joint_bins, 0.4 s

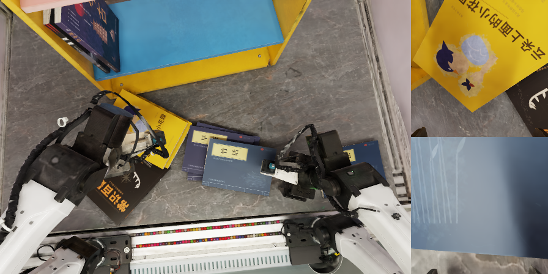R joints 11 62 25 -44 -17 -61, 151 -223 27, 8 31 -95, 95 -30 -2, 70. L joints -32 77 60 -54 -15 54, 267 190 144, 39 6 -92, -92 -10 -39, 85. Camera 142 -7 756, 18 -1 -98, -9 -100 0

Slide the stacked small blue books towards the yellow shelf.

127 132 124 136 127 126 194 128 128 128 128 128 128 236
